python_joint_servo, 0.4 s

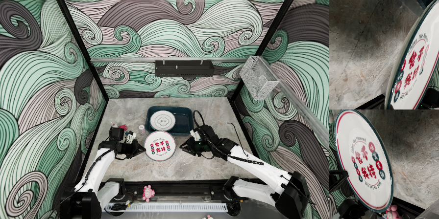R joints 40 65 47 -29 -25 66, 193 -49 172, 21 71 -67, -19 -64 -74, 25. L joints -1 59 38 -48 45 -30, 197 175 136, 21 -73 -65, 21 -61 76, 4. Camera -125 53 884, 65 0 -76, 0 -100 0
right.servo_j([0.694, 1.142, 0.813, -0.506, -0.434, 1.152])
right.gripper.move(0.025)
left.servo_j([-0.026, 1.038, 0.662, -0.836, 0.789, -0.517])
left.gripper.move(0.004)

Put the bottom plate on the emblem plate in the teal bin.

right.servo_j([0.724, 1.195, 0.724, -0.312, -0.432, 1.192])
left.servo_j([-0.026, 1.038, 0.662, -0.836, 0.787, -0.517])
left.gripper.move(0.000)
